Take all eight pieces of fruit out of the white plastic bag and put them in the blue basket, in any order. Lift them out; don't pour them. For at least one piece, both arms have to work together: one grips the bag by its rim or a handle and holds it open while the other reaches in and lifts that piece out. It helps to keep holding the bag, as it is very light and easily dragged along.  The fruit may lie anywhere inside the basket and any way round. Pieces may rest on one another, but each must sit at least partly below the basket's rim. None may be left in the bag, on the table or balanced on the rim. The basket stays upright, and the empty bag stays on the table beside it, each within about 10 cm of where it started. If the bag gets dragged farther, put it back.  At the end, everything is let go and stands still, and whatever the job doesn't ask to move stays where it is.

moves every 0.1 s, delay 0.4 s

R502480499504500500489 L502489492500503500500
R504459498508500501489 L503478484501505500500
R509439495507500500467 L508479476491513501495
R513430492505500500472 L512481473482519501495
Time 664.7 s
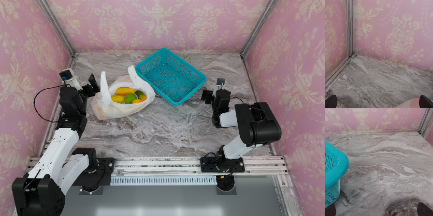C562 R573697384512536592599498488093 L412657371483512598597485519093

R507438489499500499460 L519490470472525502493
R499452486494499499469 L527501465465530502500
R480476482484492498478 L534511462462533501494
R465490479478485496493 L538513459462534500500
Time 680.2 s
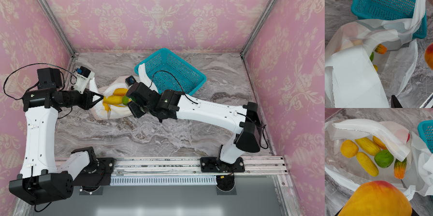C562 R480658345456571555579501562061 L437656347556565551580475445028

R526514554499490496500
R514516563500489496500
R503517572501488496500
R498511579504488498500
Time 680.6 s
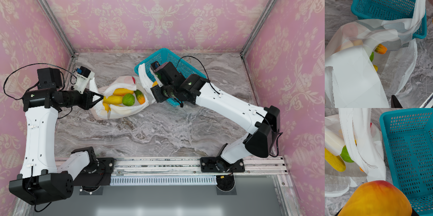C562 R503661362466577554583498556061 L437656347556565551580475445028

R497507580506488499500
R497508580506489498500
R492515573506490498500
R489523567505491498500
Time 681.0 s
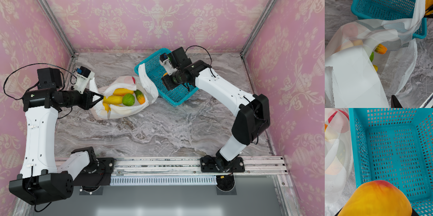C562 R511671381472583548581493559061 L437656347556565551580475445028

R484535554503492498500
R479539550503493499500
R475543546503494500500
R474544546504495500500
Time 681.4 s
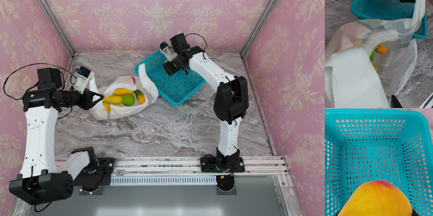C562 R513680409473583549576487564061 L437656347556565551580475445028

R477538538505496501500
R482533529505497502500
R488522520504498502500
R490512518505499503500
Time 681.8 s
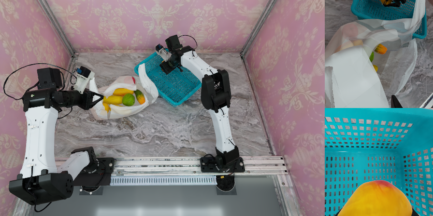C562 R509696421475585546572485567061 L437656347556565551580475445028

R490503516506499504500
R492500513505499504500
R492497510505499503515
R493499508503499503515
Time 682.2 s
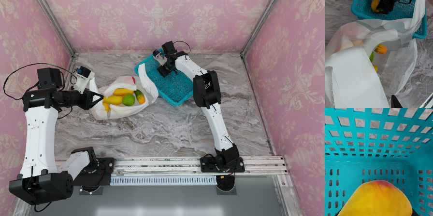C562 R506711428475586545571484569061 L437656347556565551580475445028

R494499506503500503510
R495500506502500502500
R495500505502500502500
R496500505
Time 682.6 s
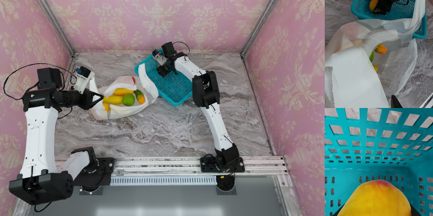C562 R505711430474584547571483569074 L437656347556565551580475445028

R496499505
R496498504
R497497503
R498497501
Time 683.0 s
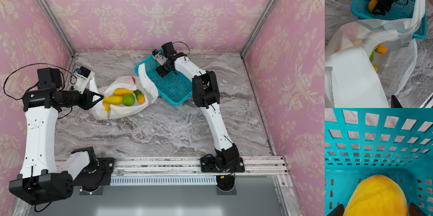C562 R505712430474584548571483569074 L437656347556565551580475445028

R499497501
R499498500
hold
hold
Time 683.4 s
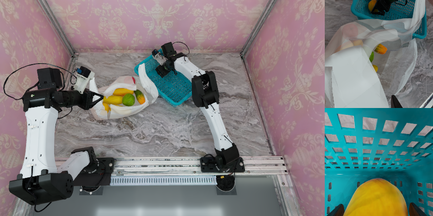C562 R504712431474583549571482568074 L437656347556565551580475445028

hold
hold
R500478499502500502500
R500456500505500503500
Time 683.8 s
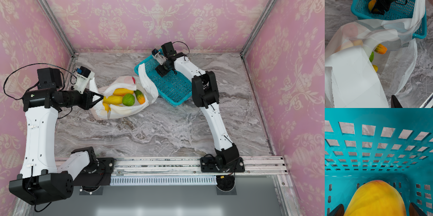C562 R504711432473583549571483568074 L437656347556565551580475445028

R503440494505500503500
R506424487506500503500
R512415474505501504500
R519418461503502504500
R522431450500503503500
R521441447498503503500
R515451442497503504495
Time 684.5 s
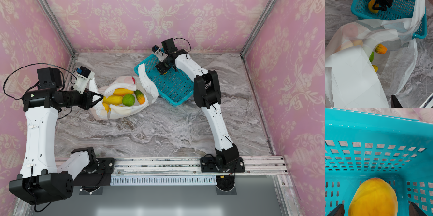C562 R504697430471580553571482568074 L437656347556565551580475445028

R510458437497504504495
R500467427497504505490
R491471422497504506490
R487474420498506506490
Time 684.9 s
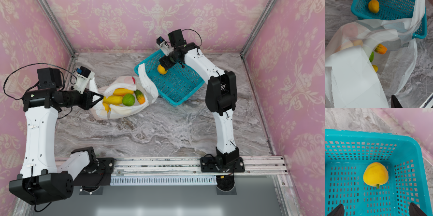C562 R511677416469578555574484565073 L437656347556565551580475445028

R487475422499508506490
R489478423499509506490
R491480425499510506490
R489487432498511504490
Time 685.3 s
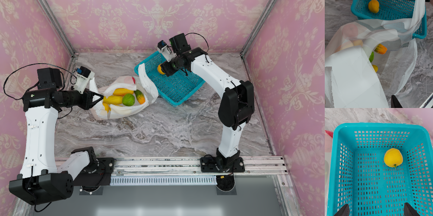C562 R507668392465578551575491565059 L437656347556565551580475445028

R486494440497512503490
R478500453497511501490
R473504464498511499490
R463505480499510498490
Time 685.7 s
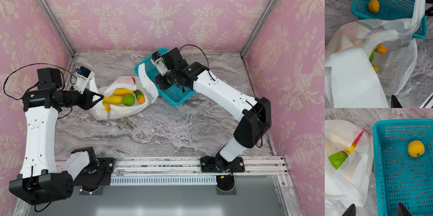C562 R499660367460576552577498563044 L437656347556565551580475445028

R452505493501509498490
R452512501502508498492
R457518502502507498500
R469527502502506498500
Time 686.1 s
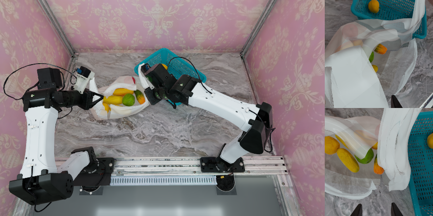C562 R488660353460576550579502561031 L437656347556565551580475445028

R476531503503505499500
R488535497505504501500
R496538491508503503500
R502544489508503503524
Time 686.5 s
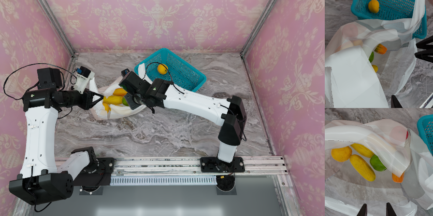C562 R468667351463578550581501558022 L437656347556565551580475445028

R502538491508503505524
R499525504508505507540
R499523512508506507534
R506517528507515501520
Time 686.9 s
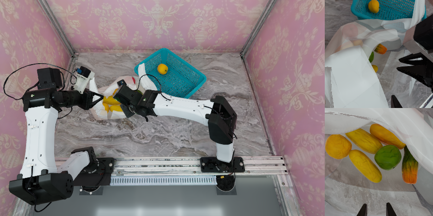C562 R466685347467579551582497558032 L437656347556565551580475445027

R516519540506524494500
R524517548505530489500
R532511553504534487500
R536508545504531486500
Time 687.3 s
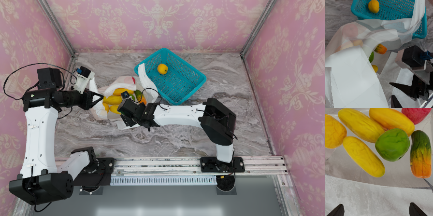C562 R466694347465576555583499555078 L437656347556565551580475445027

R537508536503528485500
R534508522502521486500
R530506515501515487500
R525503507502510489500
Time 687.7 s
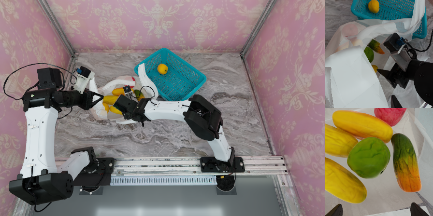C562 R468699362486577563595493529078 L437656347556565551580475445027

R520500503502506491500
R517500502502504493500
R515499502502503494500
R514499503503503494500
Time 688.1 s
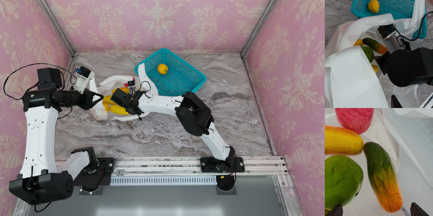C562 R472702368502578563598487514078 L437656347556565551580475445027

R513499503503502494500
R512499502502502494500
R509500501501501496500
R506501500
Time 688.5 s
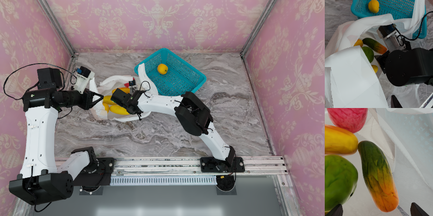C562 R473702368504578563598485512078 L437656347556565551580475445027

R503501500
hold
hold
hold
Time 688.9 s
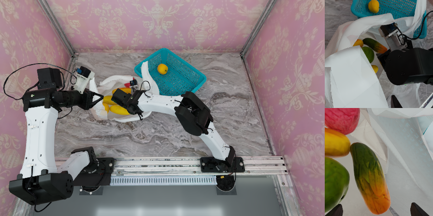C562 R476702369508576564598481510078 L437656347556565551580475445027

hold
hold
R499499500
R498498500
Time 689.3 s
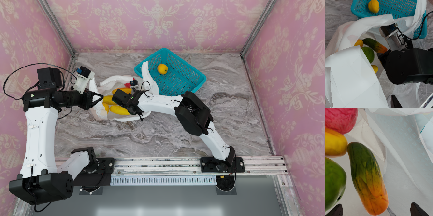C562 R477702369509576564597480510078 L437656347556565551580475445027

R498498500
R498498500
R498498500
R498501502500500501495
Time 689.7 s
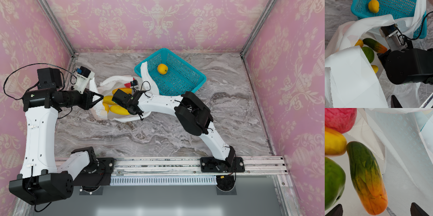C562 R477702369509576564597480510078 L437656347556565551580475445027

R497504505500500501495
R497512511500500501492
R495520516500500501494
R495527518
R495531518
R494526515
R493521513
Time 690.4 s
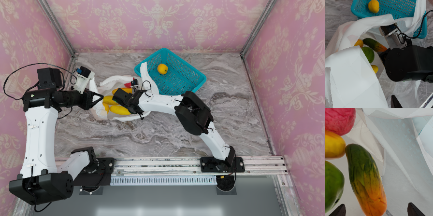C562 R477703371509576565598480509070 L437656347556565551580475445027

R495517510
R496516508
R496513505499499501495
R497511503499499501495
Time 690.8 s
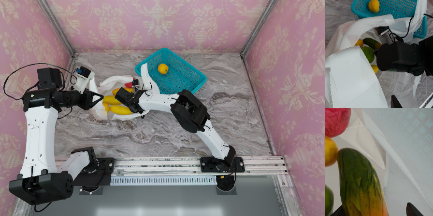C562 R477709375510575565597479509068 L437656347556565551580475445027

R498510502499500500490
R498510501499500500490
R499510501499500500490
R499510501499500500490
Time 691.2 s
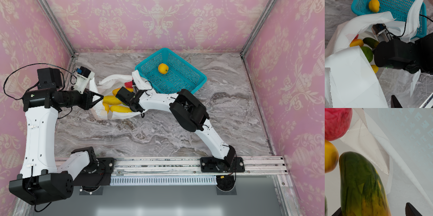C562 R477711378509575565598480510063 L437656347556565551580475445027

R499509501499500500490
R500507501499500500490
R500505500499500499490
R501505500499500499490
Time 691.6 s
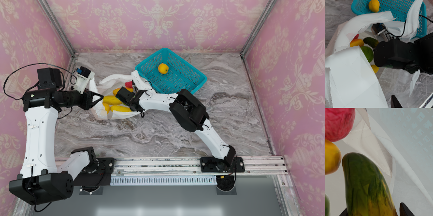C562 R476712378508575565598480510051 L437656347556565551580475445027

R501504500499501499490
R502504499499501500490
R502504499499501500495
R502504499499501500495
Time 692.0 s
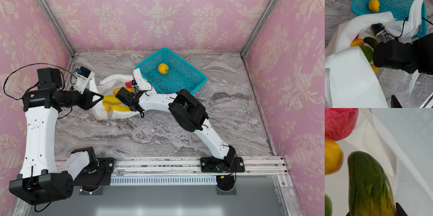C562 R476713378508575565597480511039 L437656347556565551580475445027

R502504499499501500495
R502504499499501500505
R502504499
R502504499
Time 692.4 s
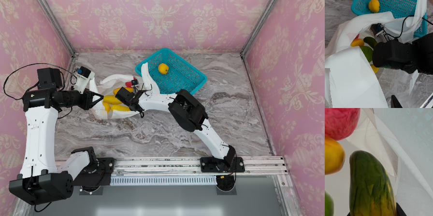C562 R476713378508575565597480511039 L437656347556565551580475445027

R502503499
R502503499
R502503499
R502503499
R502503499
R502503499
R502503499
R502503499
R502503499
R500491499500500501500
R499479499501500502500
R498461497502500504500
R497443495503500505500
R494432484504494507500
R490422475505488509500
R485416462507480512500
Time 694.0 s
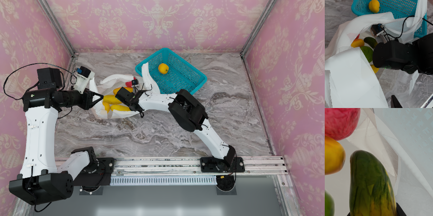C562 R476713378508576565598481510039 L437656348556565551580475445027

R480415453509474514500
R474418447510470516500
R470421446510468518505
R471421450509468518500
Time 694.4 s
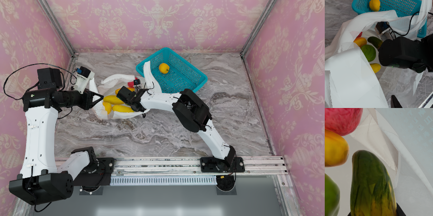C562 R479706371505580560598484514038 L437656347556565551580474446027

R474419453509469517500
R483408462508477514500
R491400468508484511500
R507401479508489508500
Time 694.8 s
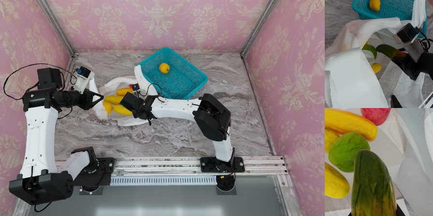C562 R477693353482579559592493537037 L437656347556565551580474446027

R522404487508492506500
R547425501506493503500
R562443512505494502500
R570465528504494500500
